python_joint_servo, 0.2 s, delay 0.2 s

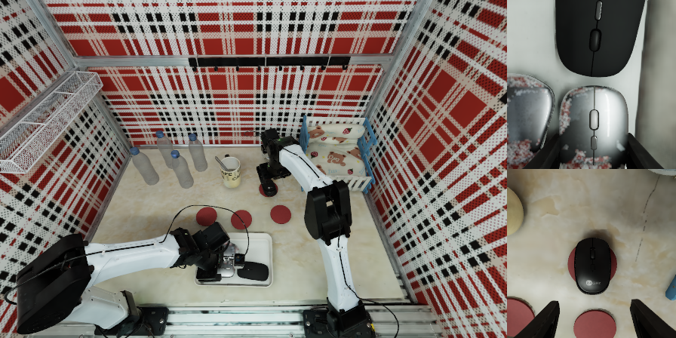R joints 22 132 121 -65 1 2, 477 -121 101, 24 8 -97, 32 -95 0, 64. L joints -53 88 42 -31 9 36, 149 62 22, 0 -27 -96, -100 1 0, 53. Camera -49 -60 796, 64 1 -77, 1 -100 0
right.servo_j([0.381, 2.301, 2.113, -1.126, 0.016, 0.035])
right.gripper.move(0.064)
left.servo_j([-0.925, 1.544, 0.741, -0.541, 0.161, 0.637])
left.gripper.move(0.053)

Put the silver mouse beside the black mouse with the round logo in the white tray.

left.servo_j([-0.926, 1.545, 0.741, -0.542, 0.161, 0.632])
left.gripper.move(0.067)
